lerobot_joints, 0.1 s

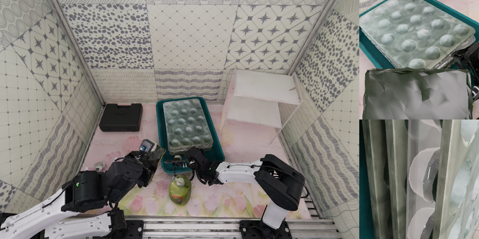R joints 55 101 50 10 37 -64, 330 -20 86, 83 13 -55, 54 11 84, 28. L joints -68 42 62 -55 -37 -12, 173 154 319, 79 -39 -48, -51 -84 -15, 51. Camera -119 55 884, 64 0 -77, 0 -100 0
{"right_j1.pos": 54.6, "right_j2.pos": 101.2, "right_j3.pos": 49.7, "right_j4.pos": 9.9, "right_j5.pos": 36.6, "right_j6.pos": -63.7, "right_grip.pos": 30, "left_j1.pos": -68.1, "left_j2.pos": 41.9, "left_j3.pos": 61.7, "left_j4.pos": -54.7, "left_j5.pos": -36.9, "left_j6.pos": -11.6, "left_grip.pos": 55}

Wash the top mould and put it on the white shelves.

{"right_j1.pos": 54.5, "right_j2.pos": 100.7, "right_j3.pos": 50.3, "right_j4.pos": 9.1, "right_j5.pos": 35.9, "right_j6.pos": -63.5, "right_grip.pos": 31, "left_j1.pos": -68.1, "left_j2.pos": 41.9, "left_j3.pos": 61.7, "left_j4.pos": -54.7, "left_j5.pos": -36.9, "left_j6.pos": -11.6, "left_grip.pos": 50}
